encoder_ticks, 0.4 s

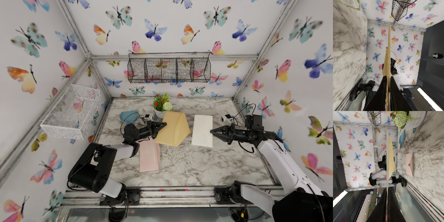R joints -9 68 52 -45 -80 30, 243 -176 265, 25 96 -15, -4 -14 -99, 1. L joints -17 92 30 71 52 -104, 311 72 226, 35 -93 9, 7 12 99, 5. Camera -52 60 796, 63 0 -77, -1 -100 0
1944,2823,2637,1540,1141,2387,1,1856,3099,2392,2861,2641,860,5

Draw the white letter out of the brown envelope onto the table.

1944,2823,2637,1538,1139,2387,0,1857,3099,2391,2867,2634,858,0
